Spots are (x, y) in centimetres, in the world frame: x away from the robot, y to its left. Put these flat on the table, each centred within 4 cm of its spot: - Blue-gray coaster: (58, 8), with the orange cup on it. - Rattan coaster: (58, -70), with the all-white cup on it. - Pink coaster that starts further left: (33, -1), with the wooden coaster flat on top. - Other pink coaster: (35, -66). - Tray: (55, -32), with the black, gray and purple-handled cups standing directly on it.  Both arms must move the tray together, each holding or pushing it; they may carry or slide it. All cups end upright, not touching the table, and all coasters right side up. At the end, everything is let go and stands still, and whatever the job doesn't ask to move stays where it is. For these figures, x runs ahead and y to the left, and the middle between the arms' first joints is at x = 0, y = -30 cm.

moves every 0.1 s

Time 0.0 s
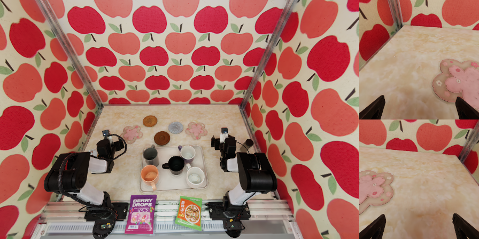C550 R565699385504535594599489500093 L393703380475538589597503526093

R496496504497499500500 L501496501498502500500
R492492507494497499500 L502491502495504500500
R485483515491495498500 L506482506491506501500
R477473522489493498500 L508473512489509502500
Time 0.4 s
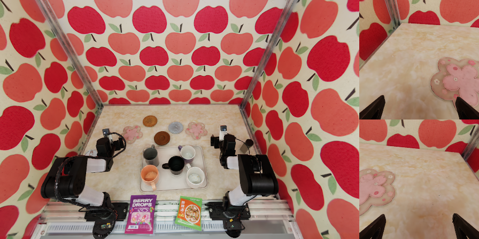C550 R562697387502541591599489503093 L394700381478541588597504523093

R469475527484490497484 L513475517485512502485
R466483527478489496484 L519485517479514503485
R463495525473489495492 L524497517474515503491
R461506524470488495500 L527502517472516503500
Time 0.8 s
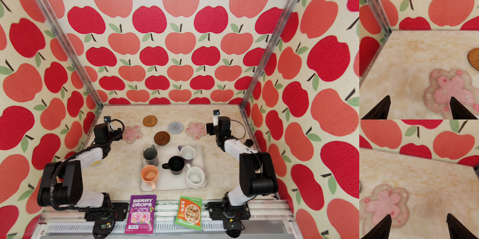C550 R551685401494552585598487515077 L398689390486551585599508512078

R460520521467488494500 L531510518471517503500
R460525519467488494500 L531515516470517503500
R462528517469488494500 L531518515471517503500
R463530515471488495500 L530517515472517502500
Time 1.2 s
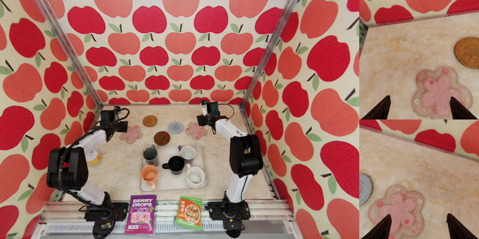C550 R540688412489571570595488528077 L405689399495568573599511496078

R469532510473489495500 L529519515473517502500
R473533507475489496500 L529521513473517502500
R478531501478490497500 L528525510473517502500
R482529499480491497500 L526528507474517502500
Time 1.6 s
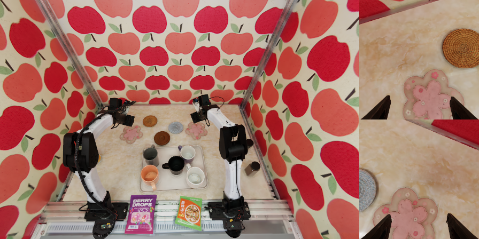C550 R530697420486585550591492540077 L414693410505584554597510477078

R484526497482491497500 L522529502476515502500
R484525498484491498500 L518530497477514502500
R485525497485492498500 L514529493479513502500
R486525496485492498500 L512528493480513501500
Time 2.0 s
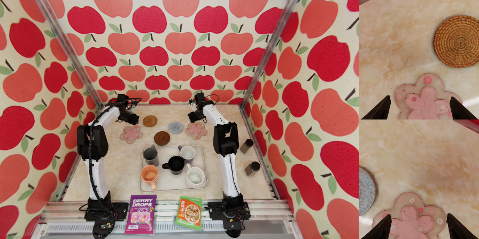C550 R526704423485591538589495546077 L419701415508592537593506464078

R488523495486493499500 L509527491482512501500
R490520493487493499500 L508526490483511501500
R493514489490495499500 L507522487485509500500
R495508488492496499500 L507517488487508500500
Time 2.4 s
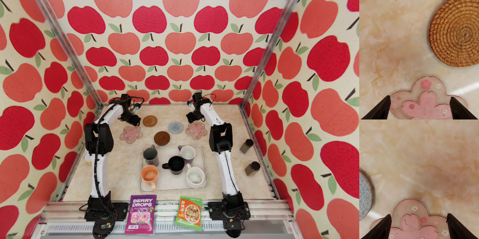C550 R524709425485594531587498549077 L419707415509596526590503457078

R495505488494497500500 L506511489491506499500
R495503492496497500500 L506506490493505499500
R495504494497497501500 L505505491495504499500
R495503495498497501500 L505504493496503499500
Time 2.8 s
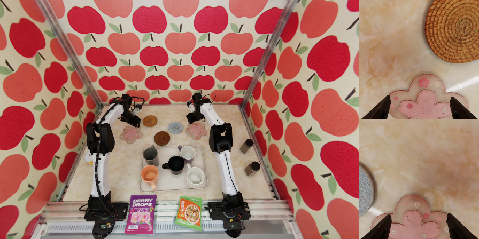C550 R524709423485595528587499550077 L420708414510597521589501454078

R495503496 L505504494496502499500
R497503497 L505504494496502499500
R498503498 L505503496497502499500
R500503499 L503503497
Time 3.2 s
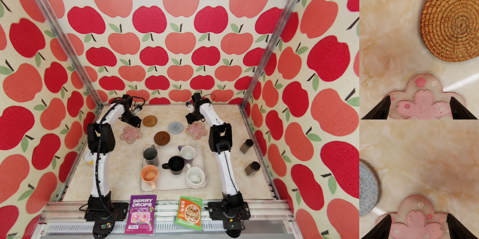C550 R523709422484595527585500552077 L421709413511598518588499452078

R501503499 L501502498
R501502499
R501502499
R501501499
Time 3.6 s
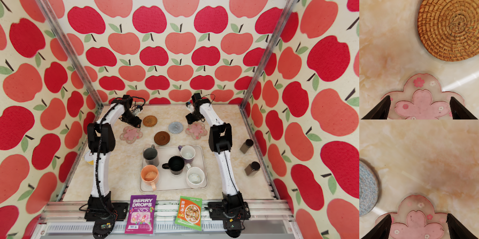C550 R523709422484595526585500552077 L421709413511598518587499452078

R501502499
hold
hold
R501498501
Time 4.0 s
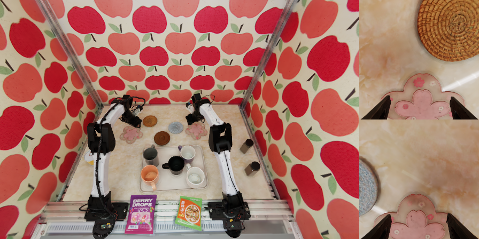C550 R523710421484595525585501552077 L421709413511598518587499452078

R500498502
R500498502
R497504502 L503508500
R493510501 L506516501500502500500
R493516501 L505521501
R494518501 L505524501
R496513504 L504521501
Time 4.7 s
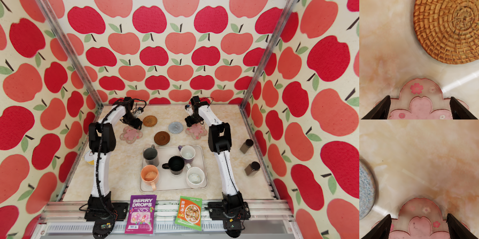C550 R522715420484596524585501553077 L422714412511598517587498451078

R498511505 L503516503
R499507505 L502511502
R500507502 L502509501
R502505498 L500507497
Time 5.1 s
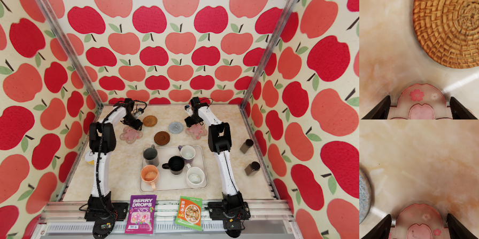C550 R521717421483595526585500553077 L422717412511598517587499451077

R505505493 L498508493
R506505491 L497508492
R507505489497501499500 L497507490
R506506489496501498500 L498507491
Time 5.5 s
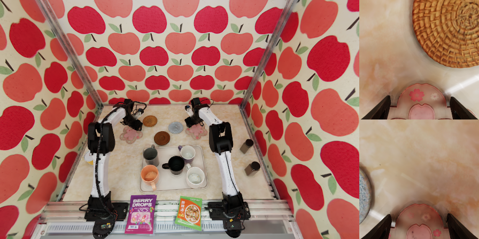C550 R521717421482594529585500553077 L422717412512597520587500450077

R506505489496501498500 L499507491
R506506489495501498495 L499507492497500501495
R506506489495501498495 L499507491497500501495
R506505489495501498493 L498507491497500501493
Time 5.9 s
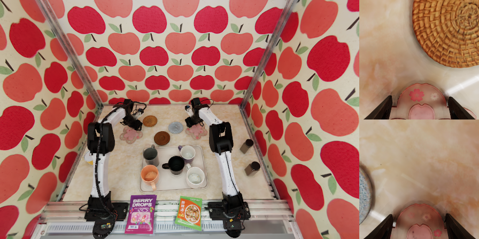C550 R521717421482594529585500553072 L422717412512597521587500450072

R506505490495501498493 L498507491497500501493
R506505490495501498493 L498507492497500501493
R505505491496501498493 L498507492497500501493
R504505492496501498493 L498507493497500501493
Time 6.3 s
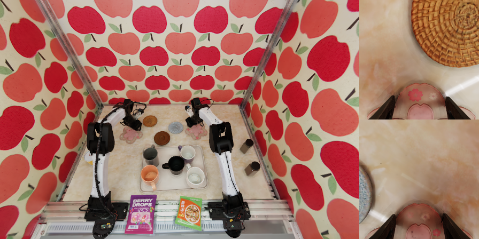C550 R521717421482594529585500553064 L422717412513597521587500450066

R503505492496500498493 L498507493496500501495
R502504493497500499495 L498507493496500501495
R502504494497500499495 L498507493496500501506
R501502496497500499506 L499504494496500501500
